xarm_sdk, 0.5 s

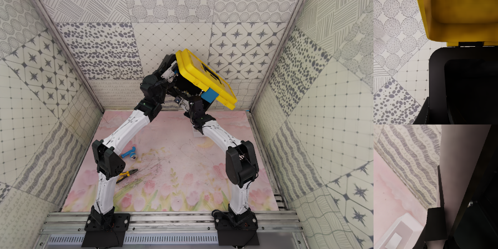R 540 -101 262, 92 12 -37, 37 -58 72, 17. L 561 20 489, 95 -16 26, 7 -73 -68, 19. Camera -120 -70 884, 63 -1 -77, -1 -100 0
right.set_servo_cartesian([540.2, -101.5, 262.3, 117.2, -35.6, 80.9])
right.set_gripper_position(154)
left.set_servo_cartesian([561.1, 20.0, 488.6, -68.9, -42.8, -114.1])
left.set_gripper_position(178)

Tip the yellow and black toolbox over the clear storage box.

right.set_servo_cartesian([542.8, -99.3, 265.3, 115.3, -37.1, 81.9])
right.set_gripper_position(0)
left.set_servo_cartesian([556.6, 23.9, 495.5, -66.3, -43.1, -115.4])
left.set_gripper_position(0)
